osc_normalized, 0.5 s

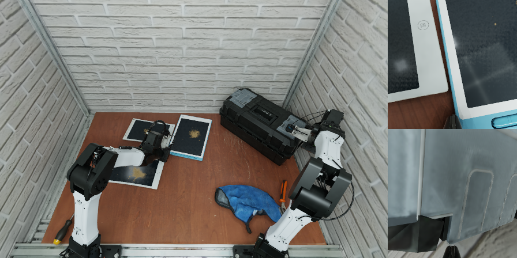R 407 -561 172, 49 -26 -83, 67 -49 56, 0. L 462 86 14, 61 -24 -75, -40 -92 -2, 0. Camera -122 -56 891, 64 0 -77, 0 -100 1

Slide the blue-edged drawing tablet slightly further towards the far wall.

[0.136, -0.014, -0.004, 0.001, -0.009, -0.015, 1.00, 0.003, 0.016, 0.014, 0.000, 0.000, 0.000, 1.00]
